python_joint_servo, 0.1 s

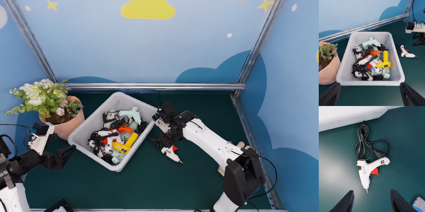R joints 36 93 80 -58 7 -11, 311 -114 154, 33 8 -94, 67 -72 18, 57. L joints 38 43 67 -75 57 46, 188 275 324, 79 -45 -43, -50 -87 1, 91. Camera -136 -52 895, 65 -1 -76, 0 -100 1
right.servo_j([0.622, 1.631, 1.396, -1.005, 0.123, -0.198])
right.gripper.move(0.057)
left.servo_j([0.658, 0.756, 1.167, -1.301, 0.989, 0.799])
left.gripper.move(0.091)

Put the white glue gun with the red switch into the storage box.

right.servo_j([0.585, 1.544, 1.269, -0.967, 0.056, -0.326])
right.gripper.move(0.058)
left.gripper.move(0.092)
